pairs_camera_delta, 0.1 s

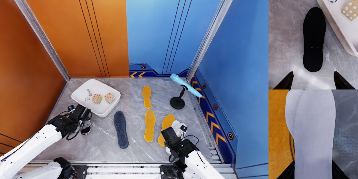R 247 325 706, 28 25 93, 82 44 -37, 56. L -326 211 703, -26 23 94, 86 -39 33, 76. Camera 788, -1 -65 -76

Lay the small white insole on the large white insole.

R: position x=+4 y=+3 z=+5 rotation rx=+0.5 ry=+1.7 rz=-0.4 grip=-41 | L: rotation rx=+0.0 ry=-0.1 rz=+0.0 grip=+1
